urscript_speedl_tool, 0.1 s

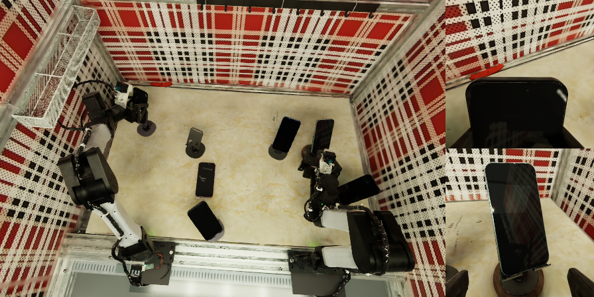R 382 805 342, 27 20 94, 96 -6 -26, 94. L -336 763 564, 48 41 77, 85 -2 -52, 71. Camera 915, 1 91 42, 100 -1 0

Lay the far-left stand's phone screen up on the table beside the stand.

speedl(in_tool([0.000, 0.000, 0.000, 0.00, 0.00, 0.00]), a=5) # right
rq_move(0) # right
speedl(in_tool([0.092, 0.027, -0.024, 0.14, -0.22, -0.06]), a=5) # left
rq_move(130) # left
